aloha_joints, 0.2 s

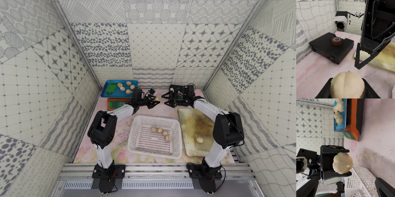R joints 11 107 80 -13 -61 45, 429 -70 201, 20 93 -32, 5 -33 -94, 92. L joints -25 111 74 15 42 15, 438 -14 186, 35 -90 -27, -93 -37 2, 45. Camera -46 60 799, 63 0 -77, 0 -100 0
[-0.430, 1.940, 1.293, 0.260, 0.725, 0.266, 0.48, 0.195, 1.871, 1.397, -0.231, -1.060, 0.794, 0.98]

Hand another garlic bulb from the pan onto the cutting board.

[-0.430, 1.940, 1.293, 0.260, 0.725, 0.266, 0.42, 0.252, 1.899, 1.419, -0.136, -0.993, 0.896, 0.99]
